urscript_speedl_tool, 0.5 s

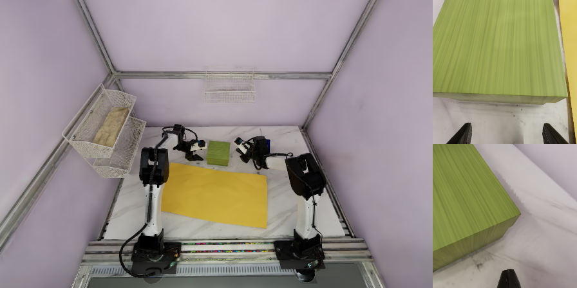R 134 826 625, -57 54 62, 59 -25 77, 0. L -77 836 606, 76 65 7, -5 17 -98, 64. Camera 885, 1 78 63, 100 -1 0

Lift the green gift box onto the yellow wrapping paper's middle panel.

speedl(in_tool([-0.020, -0.023, 0.017, 0.04, 0.03, -0.04]), a=5) # right
rq_move(255) # right
speedl(in_tool([-0.021, -0.016, 0.023, -0.06, 0.01, 0.02]), a=5) # left
rq_move(78) # left
